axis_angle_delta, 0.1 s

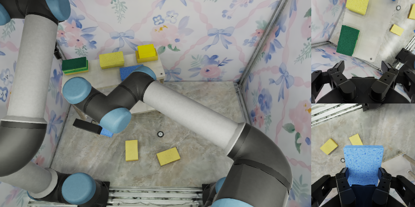R 229 188 355, 19 -6 -98, 29 96 0, 61. L 462 405 527, 0 0 -100, -85 -52 0, 85. Camera -147 -28 1034, 57 3 -82, 3 -100 -2

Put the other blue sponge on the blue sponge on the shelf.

right position: -2.0 -4.2 2.6; rotation: -0.06 -0.03 -1.00 6.1; gripper: 5.1
left position: 0.0 0.0 0.0; rotation: 0.74 -0.65 -0.16 0.1; gripper: 8.5
